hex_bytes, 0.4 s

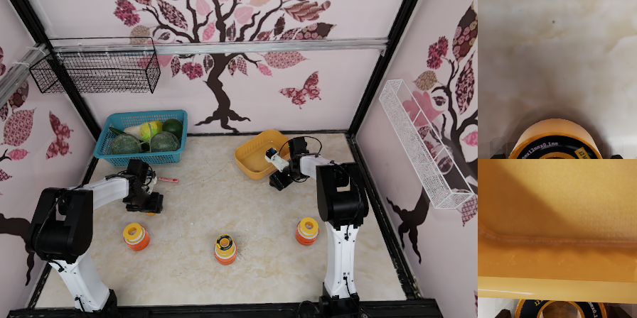R 139 858 616, -34 87 36, 74 1 67, 66. L -338 858 492, 2 97 24, 100 0 -8, 65. Camera 875, -1 76 64, 100 2 0

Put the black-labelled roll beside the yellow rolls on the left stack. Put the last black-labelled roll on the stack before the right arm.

80480F80480080080076A8017FD7FD7F68037FC774
